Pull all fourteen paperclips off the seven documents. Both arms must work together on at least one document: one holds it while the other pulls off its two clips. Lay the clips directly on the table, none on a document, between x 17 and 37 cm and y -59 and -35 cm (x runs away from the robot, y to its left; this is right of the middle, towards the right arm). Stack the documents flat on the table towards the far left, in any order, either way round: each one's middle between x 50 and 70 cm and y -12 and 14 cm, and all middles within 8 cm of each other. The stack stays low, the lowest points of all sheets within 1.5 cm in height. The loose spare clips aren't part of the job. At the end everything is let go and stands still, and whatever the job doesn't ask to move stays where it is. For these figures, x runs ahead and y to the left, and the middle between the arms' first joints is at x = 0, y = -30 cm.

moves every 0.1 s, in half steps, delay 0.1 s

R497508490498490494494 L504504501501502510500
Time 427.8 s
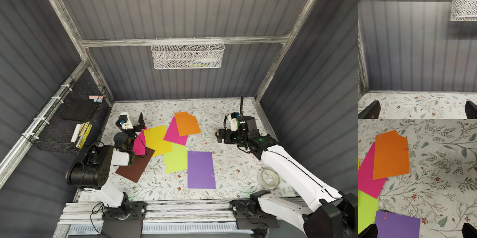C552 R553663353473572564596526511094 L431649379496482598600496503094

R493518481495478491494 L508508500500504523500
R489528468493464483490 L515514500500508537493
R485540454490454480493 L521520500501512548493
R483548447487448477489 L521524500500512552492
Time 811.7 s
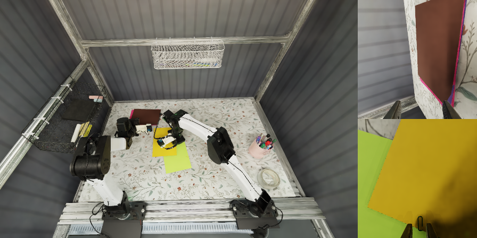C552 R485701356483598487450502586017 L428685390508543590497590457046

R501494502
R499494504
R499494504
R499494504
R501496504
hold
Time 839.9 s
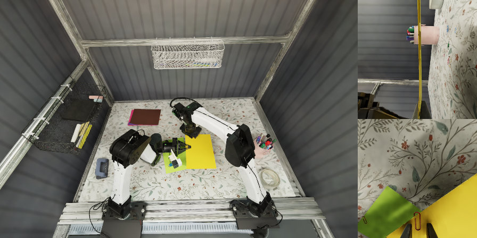C552 R512681362509599514580501440017 L509682342600500502500600493000

R502512501498500499494 L502488499505500496500
R502512501498500501495 L500488500505500496500
R501512502498500501495 L501488502505500496500
R502512501498500499495 L501488502505500496500
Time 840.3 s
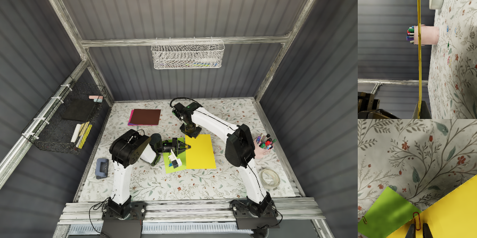C552 R512681362509599514581502441008 L509682342600500502500600493000

R502512499498500499495 L501488502507500496500
R504512499496502499495 L501488502507500496500
R504512499498502499495 L501488504507500496500
R502510499498500499506 L501488502507500496500
R502510499 L501488502507500496500
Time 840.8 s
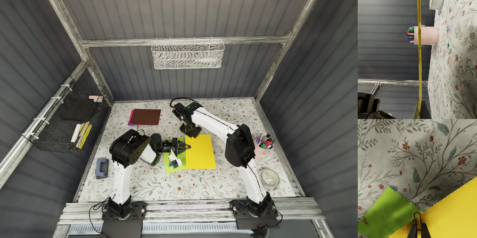C552 R512681362509599515581502441006 L509682342600500502500600493000

R502510499 L501488502508500498500
R502510499 L501488502508500498500
R502510499 L501488502508500498500
R502510499 L501488502508500498500
R502510499 L501488502508500498500
R502510499 L501488502508500498500
R508510506499502498500 L501488502508500498500
R512510513501502496500 L500488500508500498500
R518510522503502495500 L500488500507500496500
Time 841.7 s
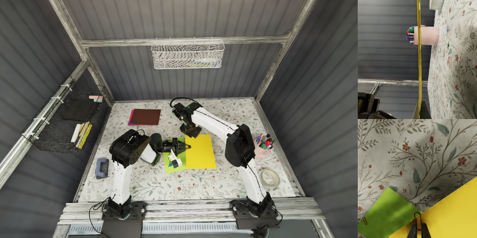C552 R512681362509598515581502441007 L509682342600500502500600493000

R524510529504502493500 L500490500507500496500
R531510539504502493500 L500488500507500496500
R540510549504502493500 L499488498507500496500
R552512560504502493500 L499490496507500496500
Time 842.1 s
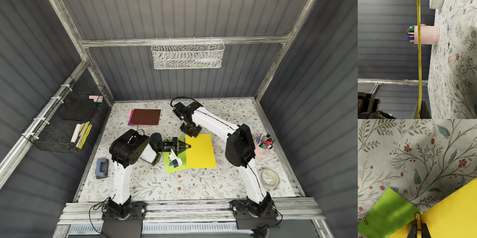C552 R512681363508598515581502442007 L510681343600500502500600493000

R563516570504502491500 L498494492505502496500
R579520561502488491500 L498494492
R586520549500472492500 L498494492
R588506528497458497500 L497520503488494503500
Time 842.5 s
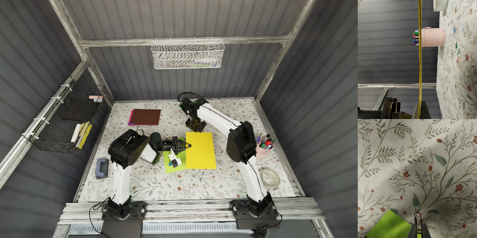C552 R522684373511598516581501442007 L510676341600496497504600503000

R577484516497446503500 L495538514481488507500
R542454516505454511500 L494548516474488509500
R532444518508450514500 L465544518476484511500
R542454517508450514500 L436542516474484511500
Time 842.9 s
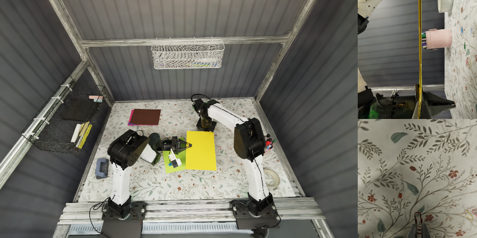C552 R537690375512599511591494458007 L510674341600494498507599508000

R534460511506458513500 L440544508473488514500
R525462491508462512500 L437534503472492512500
R510460475512466513500 L433526498476494511500
R502462462512468513500 L428528493474496511500
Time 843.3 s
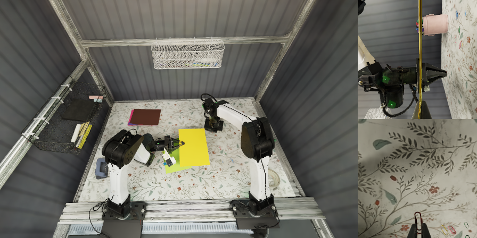C552 R547692373509599509596494474007 L499675345599495510504600508000

R497466457514472515500 L427530497474494511500
R490472455517474516500 L434534500470494510500
R487478454516478514500 L444540499465492510500
R487480454516476514500 L445550513457484510500
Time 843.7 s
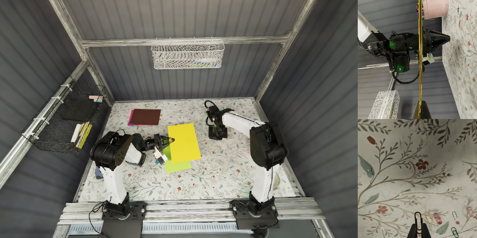C552 R550695361507599508599494487007 L486672349598495520502599514000

R482484457519474516500 L445556526453478509500
R478480471517476516500 L460558521452482507500
R473482478516472514500 L459562532450476506500
R472484487517466516500 L459564540449470504500
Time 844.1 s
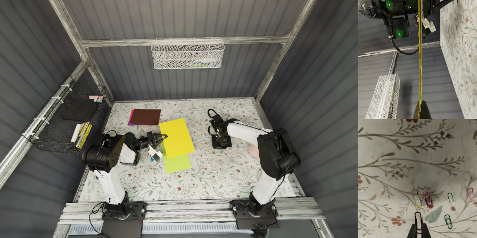C552 R553699350505600508600495497007 L477671354594496533499599515000

R473482493514470515500 L465564532449476504500
R474480495514470515500 L459562540451470503500
R473478501514470515500 L455564548451468503500
R474476503514476513500 L463560539453474503500
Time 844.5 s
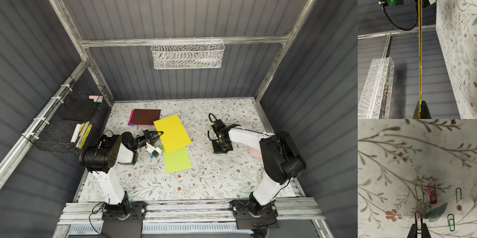C552 R553702345503600510599496509007 L470672361588498548496599510000

R474474503514478513500 L459562547454470500500
R472474505514480513500 L457564549452466501500
R473470507512484513500 L465566539454474500500
R473474507512486513500 L458568545454470498500
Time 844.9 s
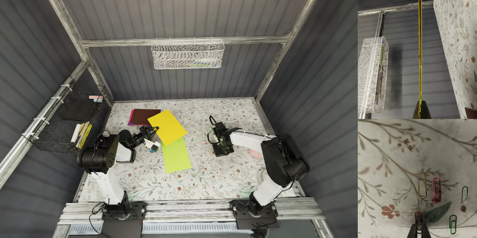C552 R554704343502599511598496518006 L463672370578500563494600507000

R472480505509486512500 L453570548454466498500
R474482503509488512500 L463570539454472498500
R474490505508490512500 L458576545451468497500
R474500503505492511500 L453580548451466495500
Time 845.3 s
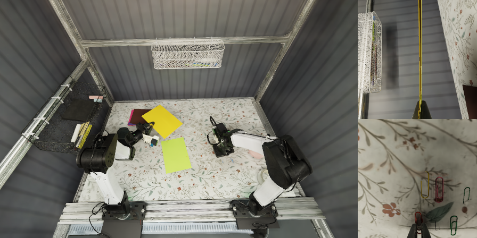C552 R554704343500599513598497522006 L456671378565501576493600505000

R474500503503494512500 L461580538453472494500
R476496502503494510500 L456584543451468495500
R476496502503494510500 L453596548448464493500
R475496501503494510500 L463596539448472493500
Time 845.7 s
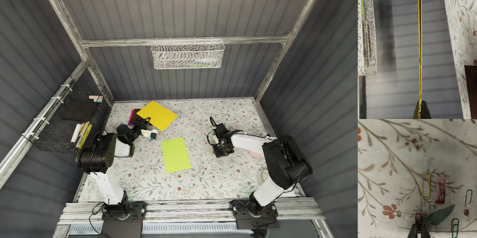C552 R554704343500599514597497523006 L449669386551502586492600503000

R475496501503496510500 L458602543448468493500
R475496501503496510500 L452610544448464493500
R475496501503496510500 L462608535448470493500
R475496501501496510500 L457610539450468491500
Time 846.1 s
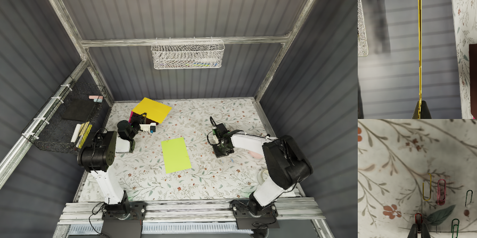C552 R553704343500599514597497523006 L441669395535503594493600499000

R475496501501496510500 L454610544450464491500
R477496500503496510500 L464608537452472492500
R475496501503496510500 L465618530450472493500
R475496501503496510500 L467626522450472493500
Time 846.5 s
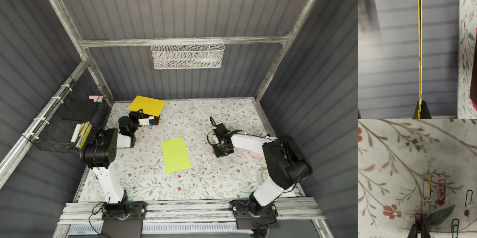C552 R553704343500599515597497523006 L434670403518505598494600496000

R477496500501496510500 L477624515452480492500
R477496500501496510500 L481630507452484490500
R477496500501496510500 L485630500454488490500
R475496501501496510500 L491628498456492489500
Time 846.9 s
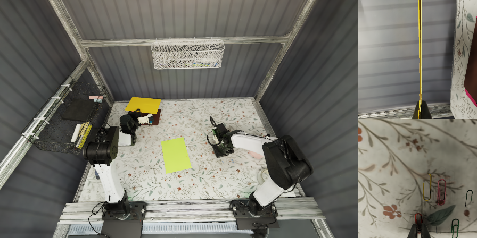C552 R553704343499599515597497523006 L428674407505509599496599491000

R477496500501496510500 L493626496456494491500
R477496500501496510500 L496618493458496491500
R475496501501496510500 L496612493460496490500
R477496500501496510500 L498610492460498490500
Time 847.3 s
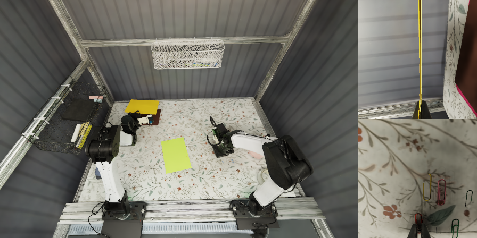C552 R553704343499599515597497523006 L425679409500512599497599488000

R477496500501496510500 L500610492460498490500
R475496501501496510500 L499610490462500492500
R477496500501496510500 L503606489462500492500
R477496500501496510500 L505602488462502492500
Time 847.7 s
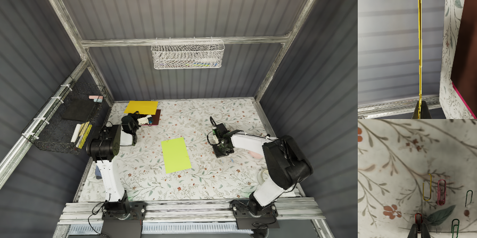C552 R553704343499599515597497523006 L424682409497514599497599486000

R477496500501496510500 L509592489464502491500
R477496500500496508500 L511588489466504491500
R477496500501496510500 L511590489464504491500
R477496500501496510500 L511590489464504491500
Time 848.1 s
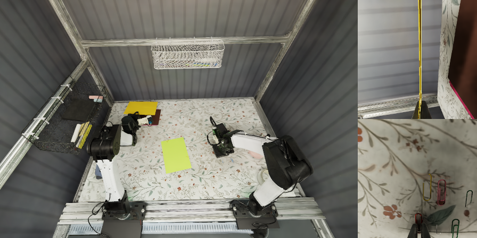C552 R553704343499599515597497523006 L423683409496515599498599485000

R477496500500496508500 L511586487467504493500
R477496500500496508500 L510578485469504494500
R477496500501496510500 L511564487474504495500
R477496500501496510500 L509548487476504496500
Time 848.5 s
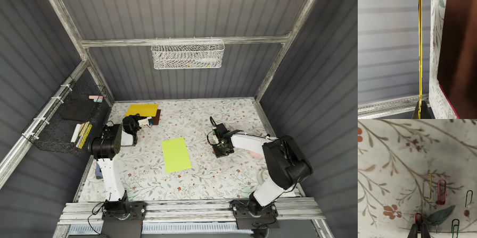C552 R553704343499599515597497523006 L423688409497521598500598479000

R477496500500496508500 L508538490481502499500
R477496500500496508500 L504528493487502499500
R479496500500496508500 L503514495492502500500
R481496499500496508500 L499506498
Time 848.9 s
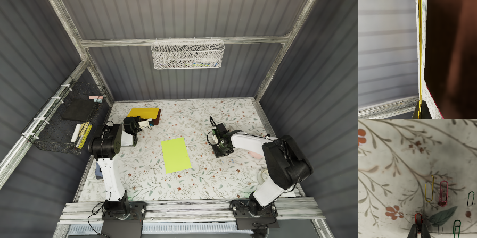C552 R553704343499599515597498524006 L424693407498528596501596472000

R485496498500498506500
R489496499
R493496498
R498496499
